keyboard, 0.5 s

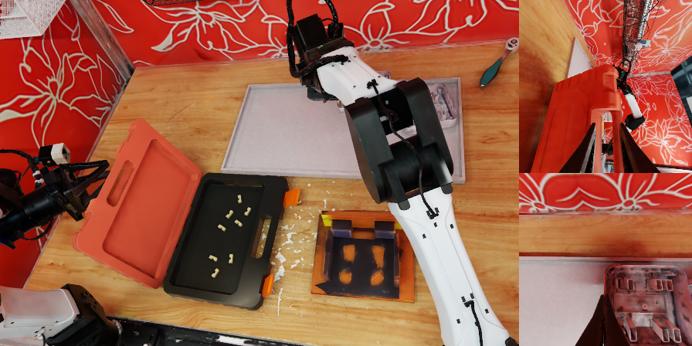R 10 642 671, 14 80 59, 97 0 -23, 2. L -423 510 434, 83 13 55, 19 -98 -5, 32. Camera 705, -21 79 58, 97 26 0

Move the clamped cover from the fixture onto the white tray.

R> f18 s3 k1 x2
